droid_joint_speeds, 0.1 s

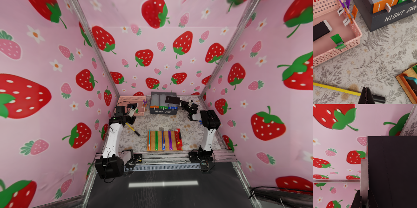R joints 3 122 55 66 -26 89, 532 -210 141, 88 47 0, -1 0 -100, 9. L joints 6 66 61 -51 22 29, 291 274 205, 55 -32 -77, -50 -87 0, 0. Camera -119 87 893, 63 -2 -77, -3 -100 0

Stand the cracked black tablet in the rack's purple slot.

[0.02, -0.41, -0.14, -0.25, 0.02, 0.00, 1.00, 0.00, 0.00, 0.00, 0.00, 0.00, 0.00, 1.00]
